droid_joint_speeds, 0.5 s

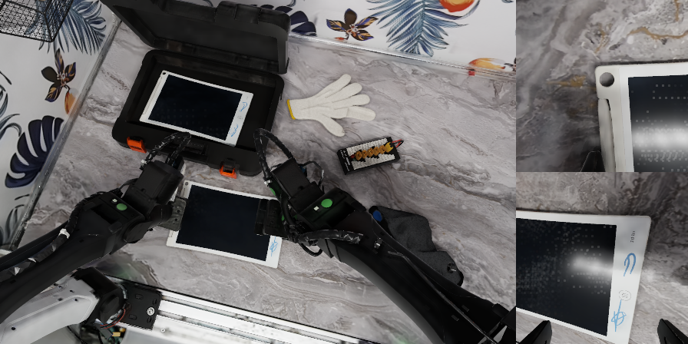R joints 50 102 70 -44 -9 47, 223 0 64, 3 29 -96, 8 -95 -29, 79. L joints -22 70 27 -27 -6 -16, 223 239 14, 35 -2 -94, -7 -100 -1, 0. Camera 93 9 752, 32 8 -94, 23 -97 0

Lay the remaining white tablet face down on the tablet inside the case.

[0.00, 0.00, 0.00, 0.00, 0.00, 0.00, 0.14, 0.01, -0.01, -0.03, 0.06, -0.02, 0.04, 1.00]
